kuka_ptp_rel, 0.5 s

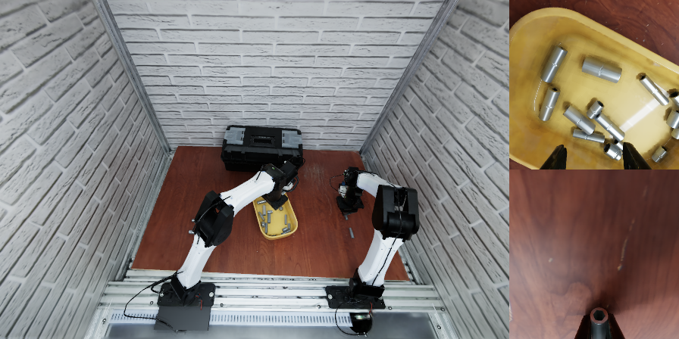R joints -7 115 78 -57 5 -7, 341 -365 17, -10 -9 -99, 1 -100 9, 11. L joints -45 126 114 -68 -4 4, 340 -18 106, 17 -6 -98, -74 -67 -9, 46. Camera -113 66 891, 63 0 -78, 1 -100 1

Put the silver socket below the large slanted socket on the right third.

R: PTP_REL {A1 -0.14, A2 0.03, A3 -0.06, A4 0.11, A5 0.37, A6 -0.17}
R: GRIP(6.4)
L: GRIP(46.2)
